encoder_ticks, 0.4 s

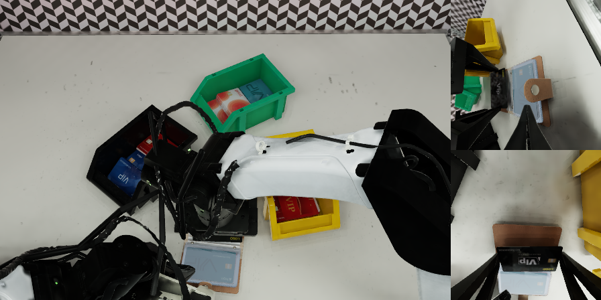R joints 61 112 78 -49 13 64, 212 11 32, 24 -2 -97, -5 -100 1, 85. L joints -68 65 7 19 -8 52, 129 62 23, 42 -64 -64, -74 17 -65, 0. Camera -122 -3 715, 58 0 -81, 0 -100 0
2743,3325,2935,1485,2190,2777,85,1279,2787,2124,2262,1956,2645,0

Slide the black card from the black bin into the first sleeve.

2743,3331,2928,1498,2184,2784,78,1279,2786,2129,2236,1956,2645,0
